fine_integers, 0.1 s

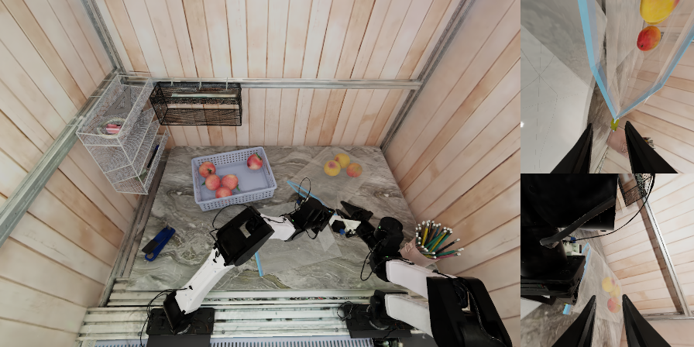R 317 -233 154, 88 44 -17, 33 -32 89, 35. L 353 -225 35, 42 -79 -46, 33 -34 88, 43. Camera -117 72 882, 63 -2 -77, -2 -100 1
31705,-23288,15375,14848,15182,16978,3503,35299,-22470,3514,19548,6261,2187,4260

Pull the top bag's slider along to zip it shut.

31703,-23286,15376,14861,15163,16966,3600,35310,-22550,4339,19428,6215,2211,4354
